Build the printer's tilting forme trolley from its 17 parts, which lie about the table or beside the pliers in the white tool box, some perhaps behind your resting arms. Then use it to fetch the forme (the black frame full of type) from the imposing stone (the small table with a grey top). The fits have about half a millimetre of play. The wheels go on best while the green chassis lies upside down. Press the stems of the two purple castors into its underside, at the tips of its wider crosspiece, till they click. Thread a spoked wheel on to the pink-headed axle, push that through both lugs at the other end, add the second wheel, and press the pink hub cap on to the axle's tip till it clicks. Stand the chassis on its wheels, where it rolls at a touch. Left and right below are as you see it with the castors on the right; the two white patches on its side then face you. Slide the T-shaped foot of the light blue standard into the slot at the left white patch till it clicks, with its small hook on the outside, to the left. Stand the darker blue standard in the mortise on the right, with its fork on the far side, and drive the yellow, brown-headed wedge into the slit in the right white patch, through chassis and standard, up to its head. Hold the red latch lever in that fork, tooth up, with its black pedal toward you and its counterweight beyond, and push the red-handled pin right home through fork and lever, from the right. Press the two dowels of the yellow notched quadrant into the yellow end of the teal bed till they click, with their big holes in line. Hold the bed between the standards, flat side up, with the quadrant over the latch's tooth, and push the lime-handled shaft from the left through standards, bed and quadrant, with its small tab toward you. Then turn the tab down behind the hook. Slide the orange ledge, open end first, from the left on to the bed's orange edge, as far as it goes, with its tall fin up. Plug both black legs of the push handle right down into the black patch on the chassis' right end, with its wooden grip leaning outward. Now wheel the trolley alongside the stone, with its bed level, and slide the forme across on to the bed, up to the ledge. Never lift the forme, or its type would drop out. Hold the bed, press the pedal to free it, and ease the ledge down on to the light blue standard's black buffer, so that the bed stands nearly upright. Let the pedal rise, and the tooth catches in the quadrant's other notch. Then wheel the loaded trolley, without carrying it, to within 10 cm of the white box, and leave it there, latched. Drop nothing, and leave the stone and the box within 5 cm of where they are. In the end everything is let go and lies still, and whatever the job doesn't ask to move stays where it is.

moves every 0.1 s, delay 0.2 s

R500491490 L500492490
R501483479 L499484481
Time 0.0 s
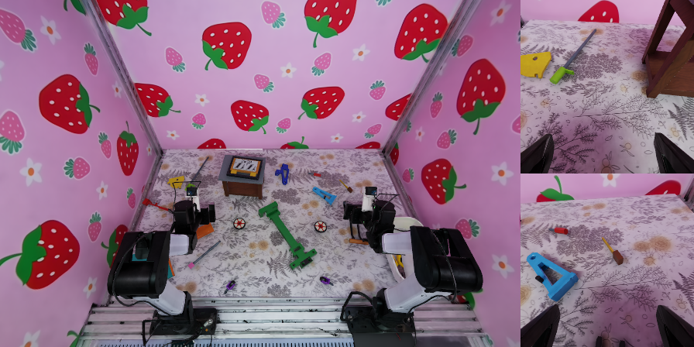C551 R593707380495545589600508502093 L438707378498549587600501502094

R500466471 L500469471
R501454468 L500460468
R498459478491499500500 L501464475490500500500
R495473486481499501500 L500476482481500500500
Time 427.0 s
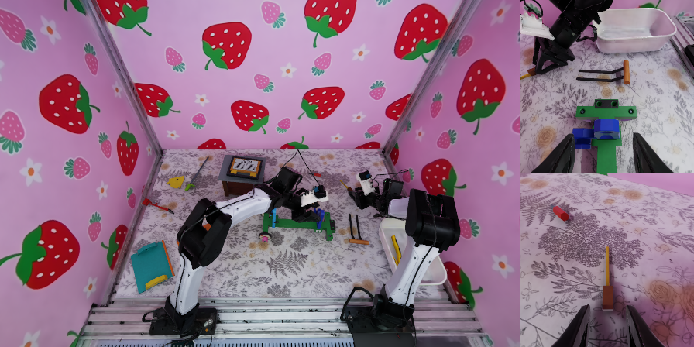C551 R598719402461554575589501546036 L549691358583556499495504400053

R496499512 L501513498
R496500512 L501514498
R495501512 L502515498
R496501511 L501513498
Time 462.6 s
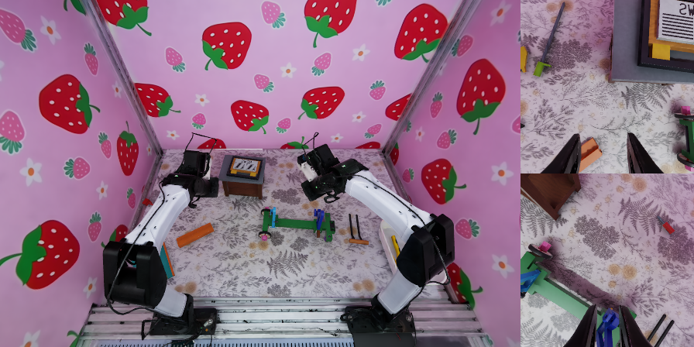C551 R541679376481588544586493551023 L451681378503584555600499496043

R496521526495484505500 L460519499499477506500
R497522527496482506500 L459519498499476506500
R495518522497484505500 L464518497499480505500
R499521525497484506500 L460517496499478506500
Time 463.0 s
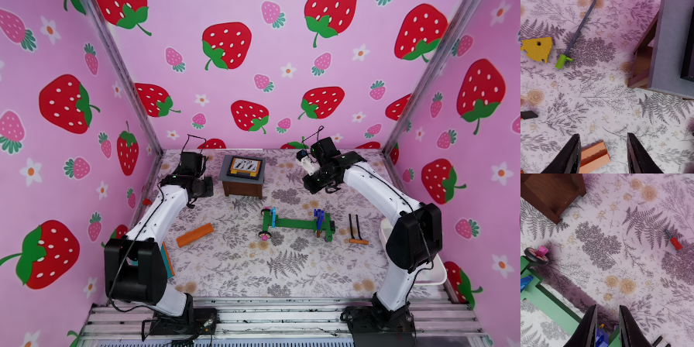C551 R541682385472588538579498561023 L442684379491584554599501515043

R501522526498483507500 L458517495500476506500
R498518521498485506500 L464516494499479506500
R502523522498485507500 L461517492500477507500
R504524523499484508500 L459517491500476507500
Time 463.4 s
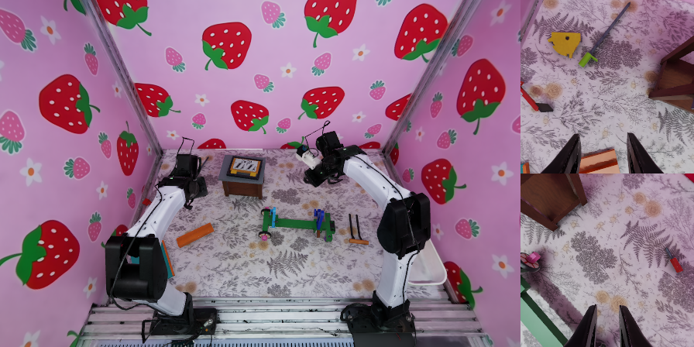C551 R543685394465587535573502568023 L434686380481583553595502531043

R502520518499486507500 L464515491500479506500
R505523519500485508500 L461516490500477507500
R508524521501485509500 L459516490501476508500
R505520517501486508500 L465515489500479507500
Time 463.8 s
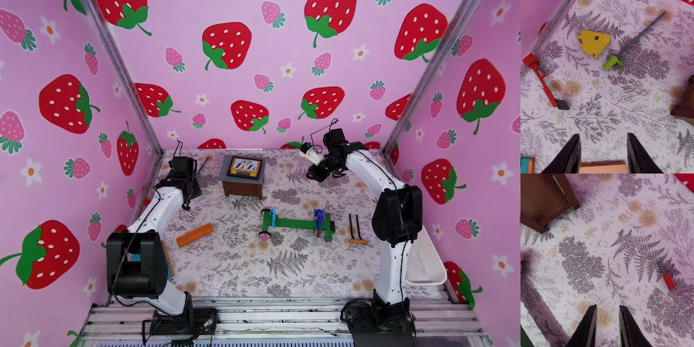C551 R547690402457584533567504575023 L426689379470582549588504547043

R509524518502486509500 L462516488501477507500
R511525518503485510500 L461516488502476508500
R506521515502487509500 L466514488502479508500
R510524515503487510500 L464517488502478508500
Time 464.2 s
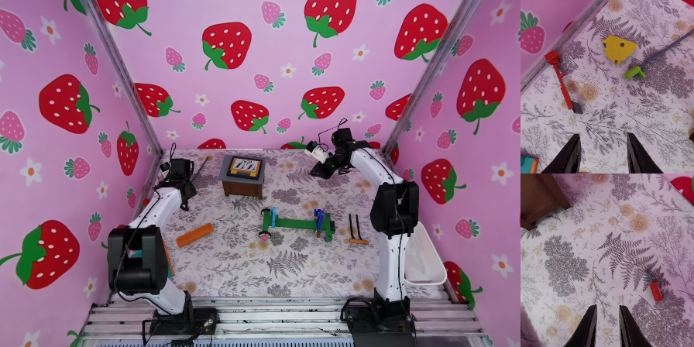C551 R552694410450580532559505580023 L418692379460580545578504562043

R514525515504487510500 L463517489503476509500
R510521511503488509500 L467515489502480508500
R511522510504488509500 L469518490503479508500
R511522507504489509500 L471518491504480509500
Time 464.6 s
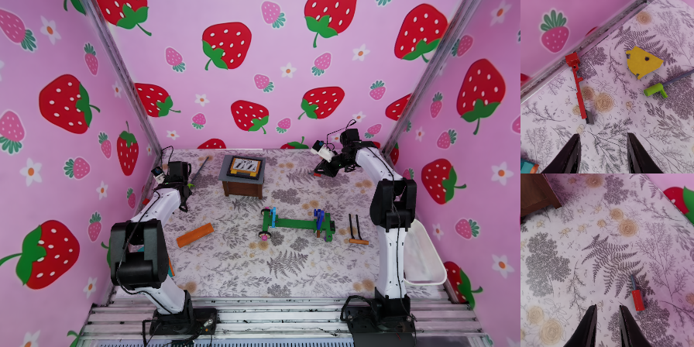C551 R559699417442575532552504585023 L410696379449576540566504575043

R510521507504489510500 L472519493504480509500
R504520503502491509500 L476516491502484508500
R504519501502492508500 L479511489502486507500
R502517499501492507500 L480508488502488507500
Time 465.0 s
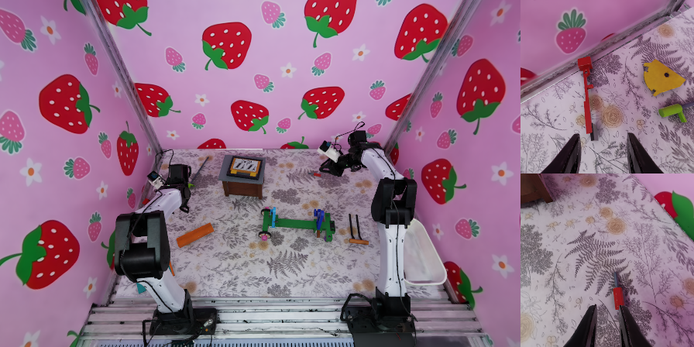C551 R566703423436569533546501589023 L404702380441572535553502585043

R502516500501493507500 L481510488500488507500
R501517499500493507500 L483512487499489507500
R502519497499494507500 L484512487498490506500
R502518497499494506500 L485509487499490506500
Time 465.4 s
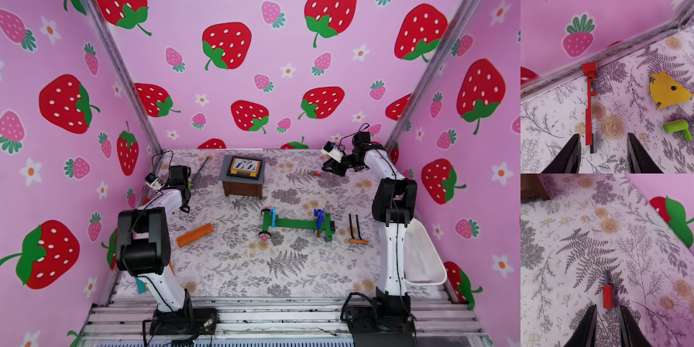C551 R568704425433566534543497590023 L402703381437570534547500588043

R502518496499495506500 L485509486499491506500
R501517496498495506500 L485510486498491506500
R499516495497495506500 L486509485497492506500
R497517494497496506500 L487508485497493506500
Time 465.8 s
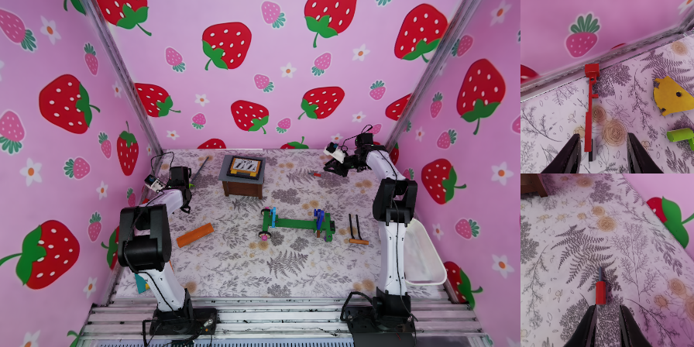C551 R570705426431564535542495591023 L400704382435568533543498590043

R495517491495496505500 L489506485496494506500
R494517490495496505500 L489506485496494505500
R494516490495496505500 L490506484496494505500
R494516490494497505500 L490506484496494505500
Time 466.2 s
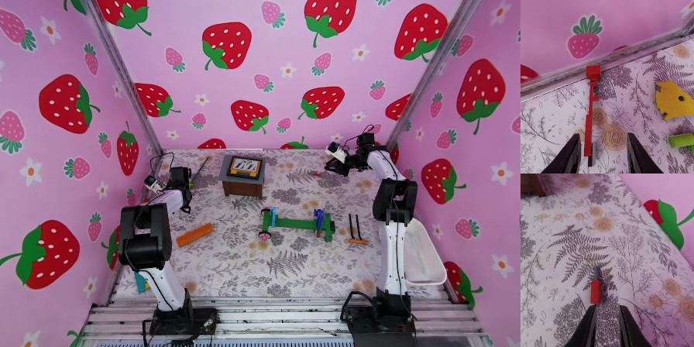C551 R571705427430562535541494591023 L400705382434567533542497591043

R495516491494497504500 L491506486496495504500
R497512493495498503500 L494504491497497503500
R499506495497499502500 L497501495498498502500
R500498499 L499501497
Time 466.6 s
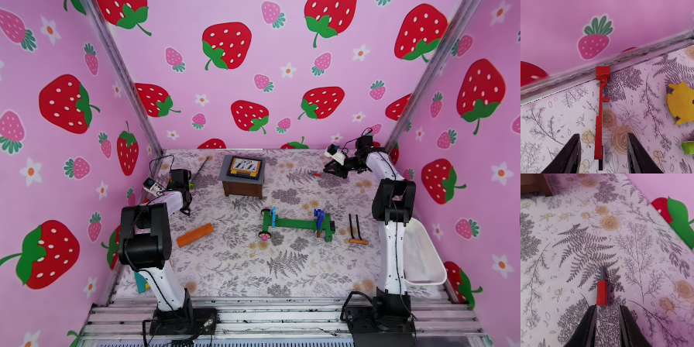C551 R570709425427561531538498592023 L398706379431566528538500593043

R501494502 L500501498
R500494502 L501501499
R500494502 L501501499
R500496501
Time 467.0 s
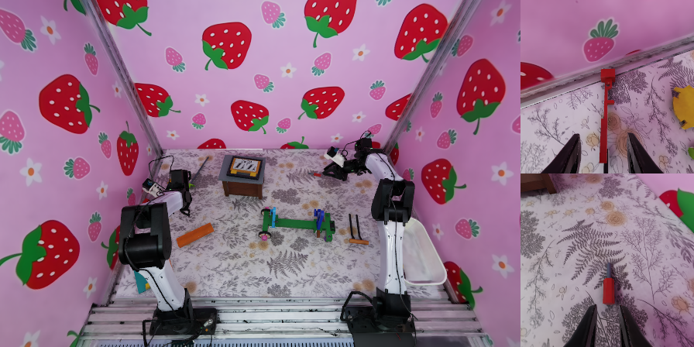C551 R570710424426561529538501593023 L397706378429565527536502593043

R500496501
R500497501
R500497501
R500497501
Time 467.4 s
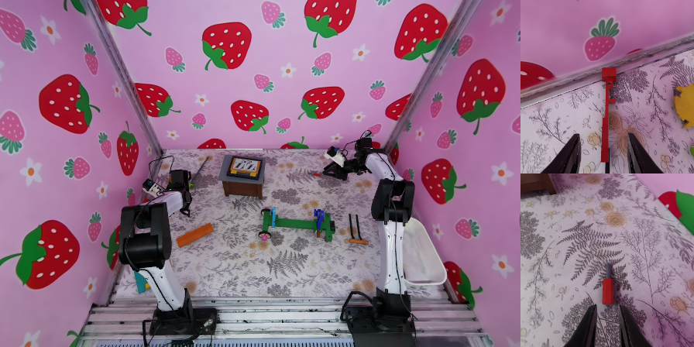C551 R570710424426561529538501593023 L397706378429565526536502593043

R500497501
R500497501
R500497501
R500497501
R500497501
R501497501
R501497501
R501497501
R498500501501500499517 L500503501500501499492
R497502502501500499517 L499506502500501499492
R496504502501501499509 L498508502
R496507502 L496510503
R495509501 L496509503
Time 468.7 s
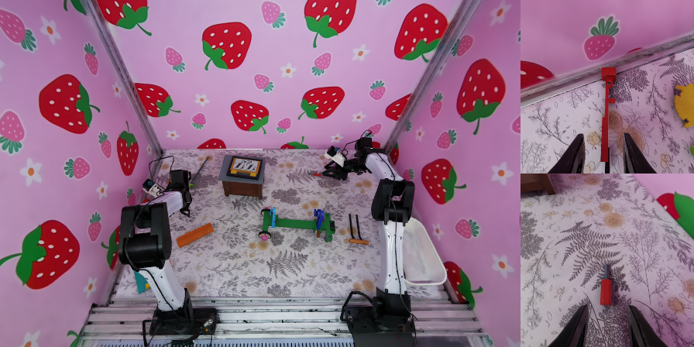C551 R570710425426560531538499593040 L397707378429566526537502593035

R495509501 L496508504501501499500
R493510500 L496507504
R493513499 L496508504
R493516498497501499500 L496509505501501499500
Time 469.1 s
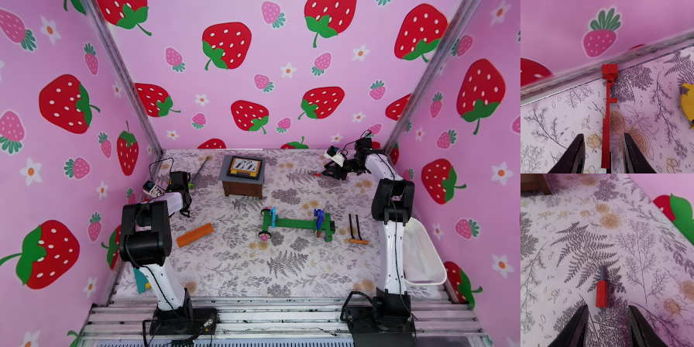C551 R570710426426560532539498592040 L396709378430566526537503593035

R493516498497501499500 L497508504
R494517498497501499500 L496507504
R494516499497501499500 L496507505
R494517499497501498500 L495508505
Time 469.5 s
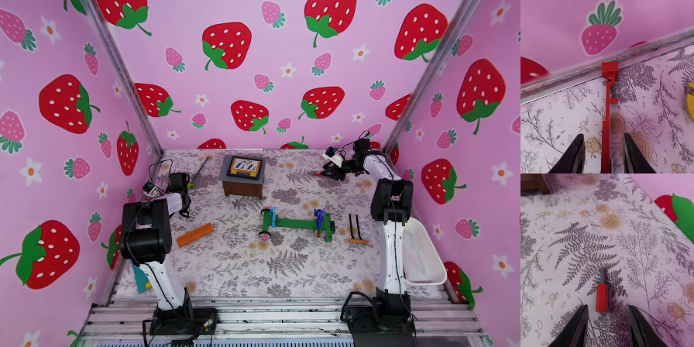C551 R568712426426559532539498592040 L395712378430567526537502593035

R493519499496501498500 L496509504
R494521498496501498500 L496507504
R494523498496501499500 L496507504
R495525498495501499500 L496508505
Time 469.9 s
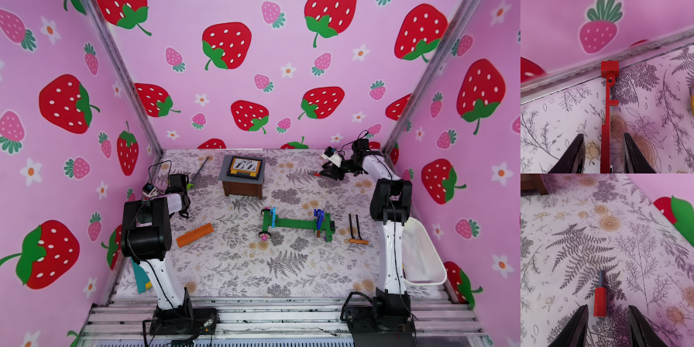C551 R567712427426559533539496592040 L394714379431567526537502593035

R494527497495501499500 L495509504
R493529497495500499500 L495509504
R493530497494500499500 L496507504
R495530496494501499500 L497504504
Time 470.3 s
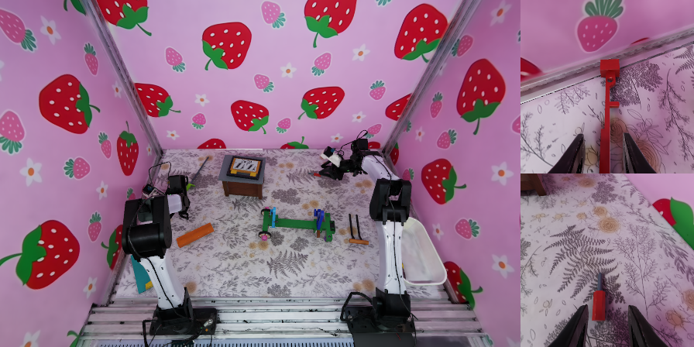C551 R567712428426558534539495592040 L393717379431567526537502593035

R496530496494501499500 L498501504
R497529496494501499500 L499500503
R497530495493501499500 L499501502
R497530494493501499500 L499501502
